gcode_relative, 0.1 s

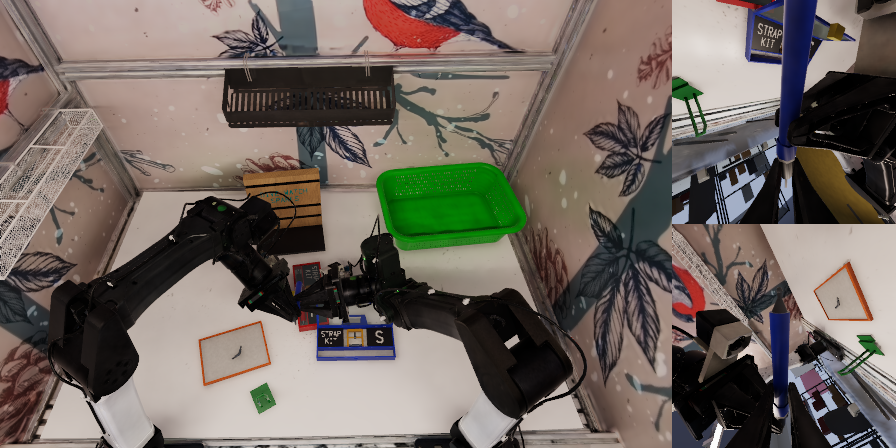R 252 14 185, -11 98 -17, -49 -20 -85, 13. L 214 25 213, -42 -61 -67, 36 -79 49, 12. Camera -116 -58 876, 63 0 -77, -2 -100 -1

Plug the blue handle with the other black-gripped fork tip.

T1 G91 G1 X-1.6 Y0.9 Z1.2 A0.2 B0.0 C0.4 S0.0
T2 G91 G1 X0.4 Y0.2 Z-0.7 A0.3 B0.3 C0.1 S0.0
